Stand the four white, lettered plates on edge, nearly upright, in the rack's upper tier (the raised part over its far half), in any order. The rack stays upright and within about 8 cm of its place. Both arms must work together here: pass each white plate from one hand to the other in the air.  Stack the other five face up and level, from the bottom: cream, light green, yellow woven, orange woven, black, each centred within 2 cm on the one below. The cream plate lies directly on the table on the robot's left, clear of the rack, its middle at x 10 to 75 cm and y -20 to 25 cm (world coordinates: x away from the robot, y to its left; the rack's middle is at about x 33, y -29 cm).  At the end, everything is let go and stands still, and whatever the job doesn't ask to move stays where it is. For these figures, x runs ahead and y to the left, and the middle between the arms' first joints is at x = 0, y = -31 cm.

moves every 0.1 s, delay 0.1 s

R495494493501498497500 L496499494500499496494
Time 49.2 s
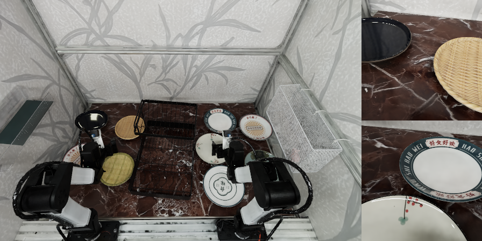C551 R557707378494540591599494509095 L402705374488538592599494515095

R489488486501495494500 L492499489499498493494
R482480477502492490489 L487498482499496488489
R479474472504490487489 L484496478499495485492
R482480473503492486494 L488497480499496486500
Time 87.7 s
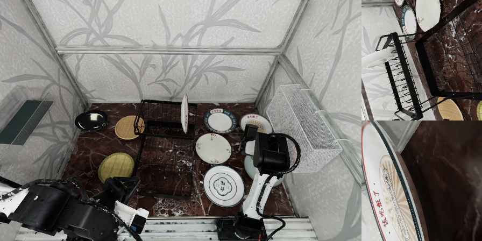C551 R604721399545560566464580453005 L464639302552557564465582456033

R497504497
R497504497
R497504497
R497504498
R497504498
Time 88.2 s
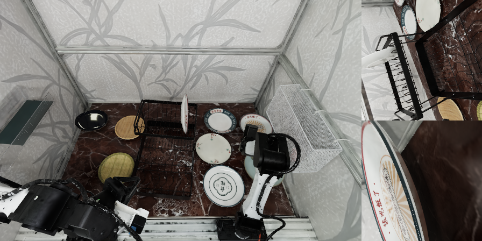C551 R604721399545559566465580452005 L464639302552557564465582456033

R498504498
R499504498
R499504498
R499503498
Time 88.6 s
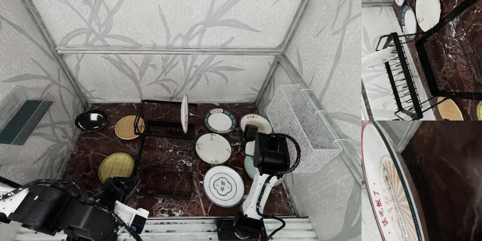C551 R604721399545559567465581452005 L464639302552557564464582456033

R499503498
R499503498
R499503498
R499503498
R499503498
R499503498
R499503498
R498491497501500500496
R497479496502500499496
R494464493504499500496
R492449491507499500496
R484442490512497501496
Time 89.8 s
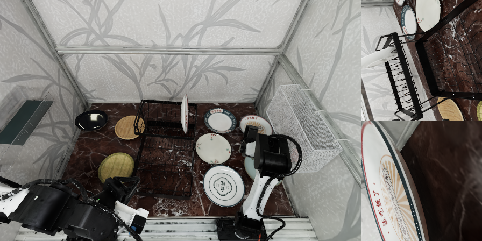C551 R603720396544561565465579450005 L464639302552557564465582456033

R478437491517497502496
R472438493521496503496
R469440495522495503496
R469442495522495503496
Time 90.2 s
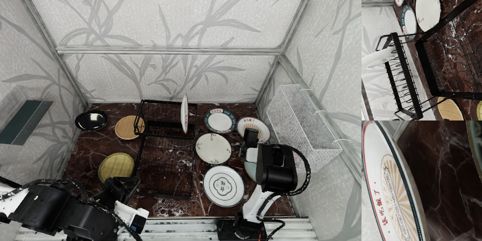C551 R594713386538563568464578449005 L464639302552557564465582456033

R480448503520497502496
R481447503521498501496
R478447500520497501496
R472446492520496501496
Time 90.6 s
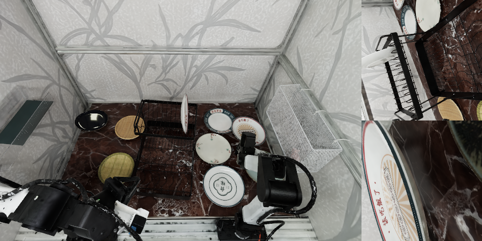C551 R585708380531561573463579451005 L464639302552557564464582456033

R480447500520497501496
R481447499520498501496
R479450495519497501496
R472449488519496502496
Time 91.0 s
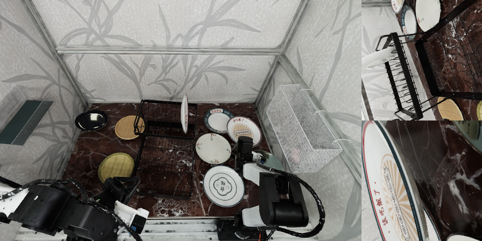C551 R577703374525557578465581453005 L464639302552557564464582456033

R482451494518498501496
R485451494519500501496
R485452490519500501496
R478451482519498501496
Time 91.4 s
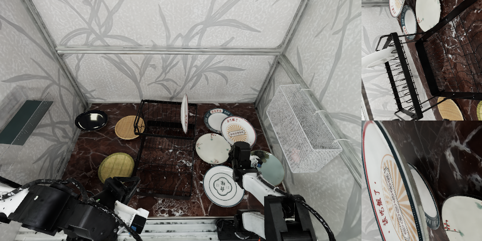C551 R568697368518552583467583455005 L464639302552557564464582456033

R486452490519500501496
R488451489520501501496
R488453486519501501496
R483451478520499502496
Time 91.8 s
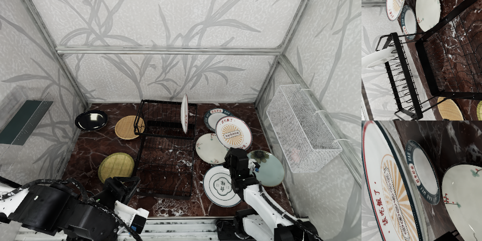C551 R560692360512546588469586459005 L464639302552557564464582456033

R490453487519501502496
R493453485520502503496
R492455482519502503496
R486455474520500503496
